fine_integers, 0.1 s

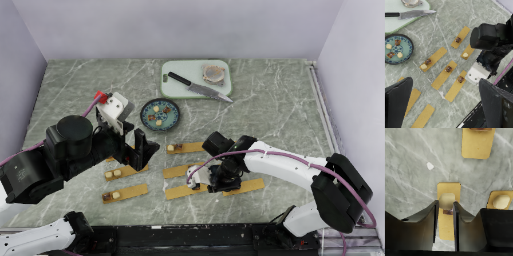R 152 -129 48, -7 23 -97, 98 22 -2, 19. L 167 99 351, 67 -67 -32, -67 -73 14, 88. Camera -179 6 955, 52 -3 -85, -2 -100 3
15208,-12943,4801,-18384,-22856,-1968,1949,16747,9943,35112,20871,-6991,14064,8760

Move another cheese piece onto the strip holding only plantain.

15371,-13161,4095,-18484,-22920,-2046,1796,16749,9944,35110,20861,-6992,14073,8760
